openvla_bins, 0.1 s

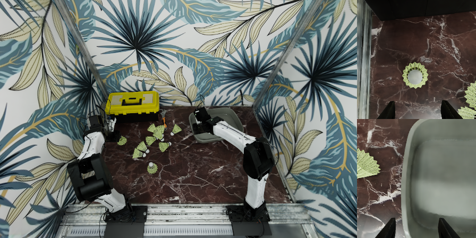R 124 60 945, -13 12 98, 97 -20 15, 50. L -379 102 894, 1 12 99, 100 3 -2, 50. Camera 897, 2 -62 -79

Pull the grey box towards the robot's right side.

126 128 128 127 127 127 141 128 128 128 128 128 128 140
